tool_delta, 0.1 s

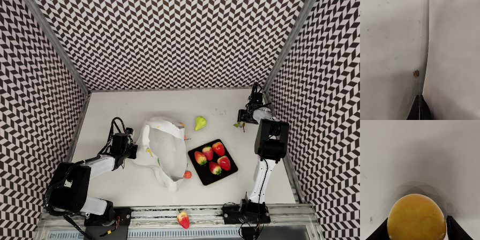R 361 956 613, 6 91 40, 98 1 -18, 66. L -267 949 437, 12 78 61, 98 0 -18, 2. Camera 978, -2 84 54, 100 2 0

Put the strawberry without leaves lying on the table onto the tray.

R513500448499502500501 L516479495501500499498
